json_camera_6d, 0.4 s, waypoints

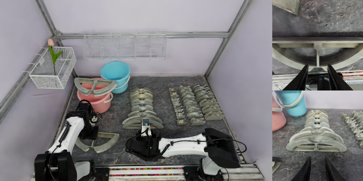R 49 221 788, -2 -37 93, 100 -2 1, 33. L -257 272 797, -1 64 77, 100 7 -5, 46. Camera 864, 0 -64 -77
{"right": {"position": [0.049, 0.221, 0.788], "rotation": [-0.016, -0.929, -0.371, 1.000, -0.023, 0.014], "gripper": 0.033}, "left": {"position": [-0.257, 0.272, 0.797], "rotation": [0.085, -0.767, 0.635, 0.996, 0.069, -0.050], "gripper": 0.046}}

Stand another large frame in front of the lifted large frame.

{"right": {"position": [0.048, 0.221, 0.787], "rotation": [-0.010, -0.929, -0.371, 1.000, -0.018, 0.019], "gripper": 0.034}, "left": {"position": [-0.258, 0.298, 0.831], "rotation": [0.078, -0.770, 0.633, 0.997, 0.062, -0.046], "gripper": 0.046}}
